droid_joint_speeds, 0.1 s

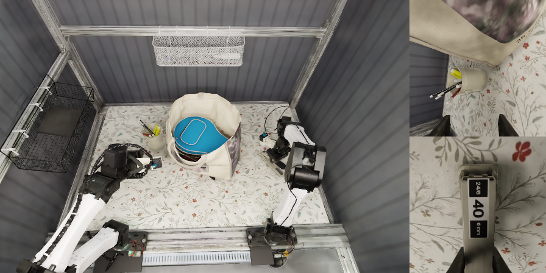R joints -13 110 79 -61 1 -45, 334 -380 48, -5 0 -100, 53 -85 -3, 25. L joints -20 49 47 -36 4 69, 265 198 220, 71 -34 -61, -69 -15 -71, 46. Camera -161 -16 970, 57 -3 -82, -3 -100 1

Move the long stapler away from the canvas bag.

[-0.01, 0.02, -0.07, 0.09, -0.03, -0.01, 0.35, -0.39, 0.19, 0.54, -0.50, -0.14, 0.35, 0.52]
